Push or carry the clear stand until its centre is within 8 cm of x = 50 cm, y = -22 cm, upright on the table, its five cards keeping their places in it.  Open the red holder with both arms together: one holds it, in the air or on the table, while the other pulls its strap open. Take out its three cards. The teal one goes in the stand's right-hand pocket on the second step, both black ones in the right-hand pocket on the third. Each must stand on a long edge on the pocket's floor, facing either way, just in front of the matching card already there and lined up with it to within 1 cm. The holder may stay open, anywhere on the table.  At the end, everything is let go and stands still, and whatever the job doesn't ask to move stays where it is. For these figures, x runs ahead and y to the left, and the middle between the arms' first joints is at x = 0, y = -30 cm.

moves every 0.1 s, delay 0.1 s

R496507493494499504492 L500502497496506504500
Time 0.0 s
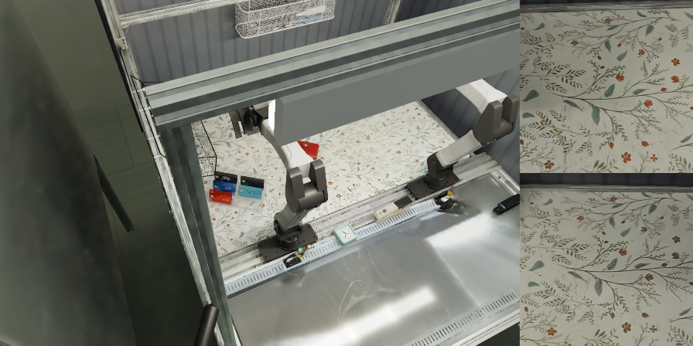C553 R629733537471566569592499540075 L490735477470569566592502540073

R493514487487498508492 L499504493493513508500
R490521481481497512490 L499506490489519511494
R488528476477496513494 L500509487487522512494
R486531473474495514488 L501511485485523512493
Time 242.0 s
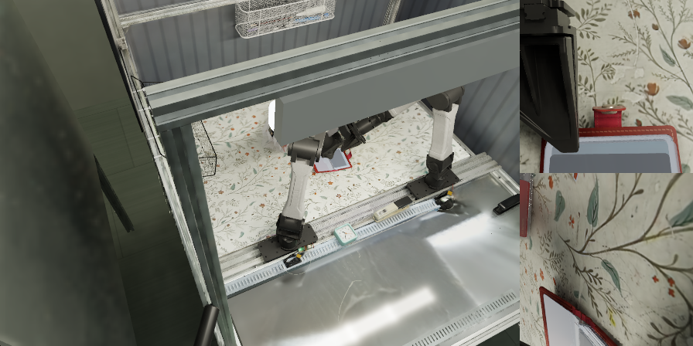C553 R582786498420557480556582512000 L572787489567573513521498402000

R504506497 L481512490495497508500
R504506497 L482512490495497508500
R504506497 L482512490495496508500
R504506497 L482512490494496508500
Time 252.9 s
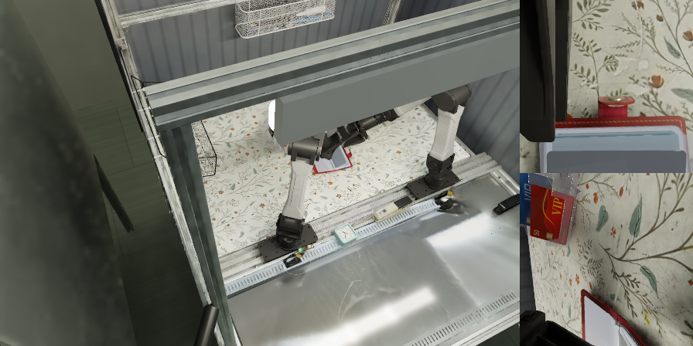C553 R582779500414548484546588512035 L571788489566574512522497402000

R498502492 L499505497
R498503493499498499500 L499504497
R498503492499497499500 L499504497
R498503492 L499505497
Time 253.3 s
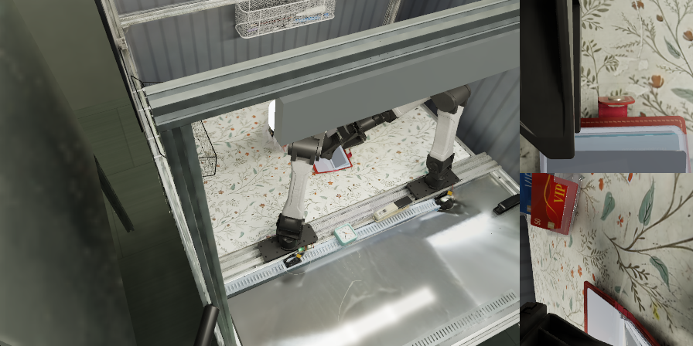C553 R581779498414548481546588513035 L571788489566574512522497402000

R498503492500497499500 L499505497
R499503494 L499504497
R500503497 L499504497
R501503499 L499504497
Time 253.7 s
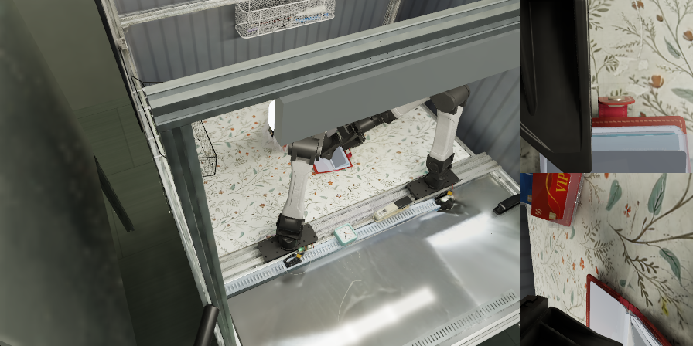C553 R580779496415547479545588515035 L571788489566574512522497402000

R502503500 L499504497
R502503499 L499504497
R502503499 L499504497
R502503499 L499504497
R502503500 L499504497
R501503500 L499504497
R501502500 L499505497
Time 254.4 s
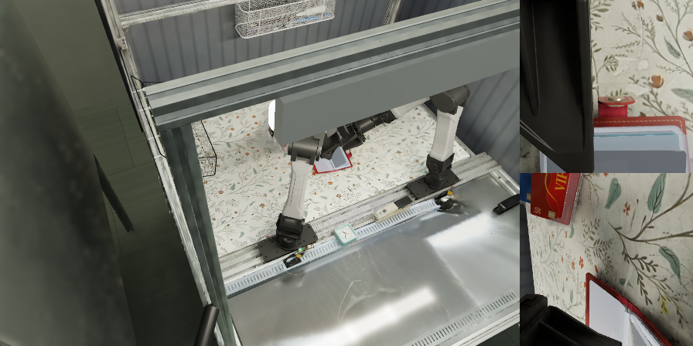C553 R580779495415548479546588515035 L571788489566574512522497402000

L499504497
L499504497
L499504497
L499504497
L499504497
L500498499501500500500
L500491500503500499500
L501485502504500499500
L501479503506500499500
L501479504506500499500
L501479503506500498500
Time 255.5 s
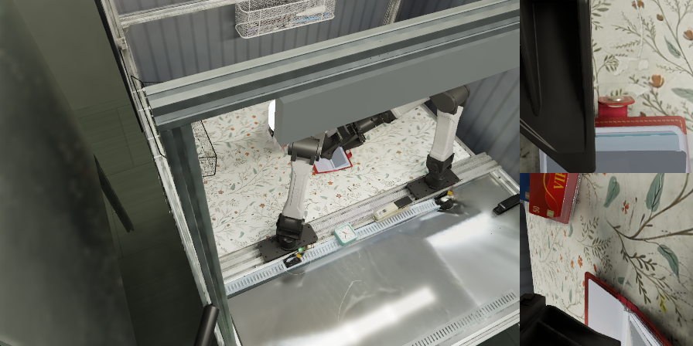C553 R580779495415548478546588515035 L571788489565575513522498402000

L501479503505500497500
L501480503505500497500
L501480503505500497500
L501480503505500497500
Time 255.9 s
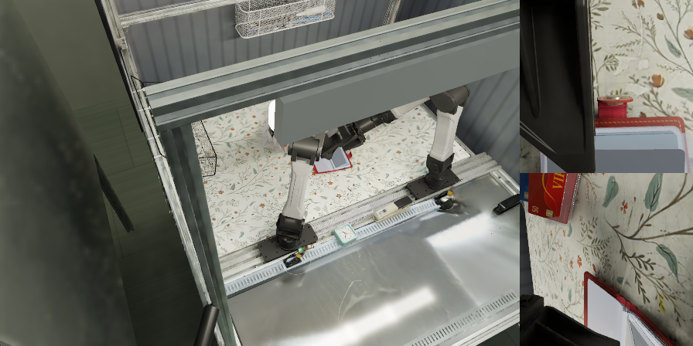C553 R580779495415548478546588514035 L571788489565575513522498402000

L501481503505500497500
L501485503504500498500
L500492502
hold
